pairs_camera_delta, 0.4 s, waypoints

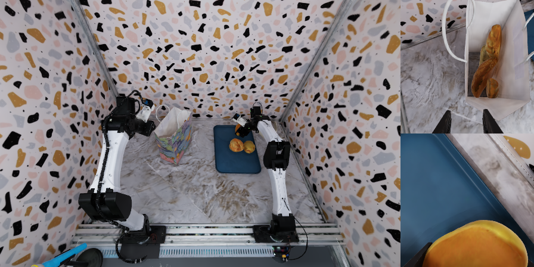R 270 -22 1143, -39 20 90, 63 -65 42, 73. L -232 -34 775, 21 -2 98, 93 32 -19, 34. Camera 896, 2 -64 -77

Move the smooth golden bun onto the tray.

R: position x=-62 y=-14 z=-85 rotation rx=-8.3 ry=+18.6 rz=+20.1 grip=-7 | L: position x=+0 y=+0 z=+0 grip=+1
